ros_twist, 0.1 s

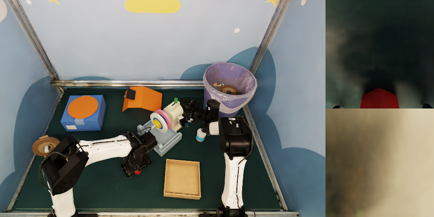R 541 -166 110, 63 77 -13, 9 9 99, 51. L 217 58 19, 0 -1 -100, 55 -83 1, 76. Camera -133 -43 882, 64 -2 -76, 0 -100 2

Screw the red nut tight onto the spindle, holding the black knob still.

right_twist: {linear: {x: 0.000, y: 0.000, z: 0.000}, angular: {x: 0.00, y: 0.00, z: 0.00}}
right_gripper: {position: 0.009}
left_twist: {linear: {x: 0.001, y: 0.006, z: 0.001}, angular: {x: 0.00, y: 0.00, z: 0.00}}
left_gripper: {position: 0.077}
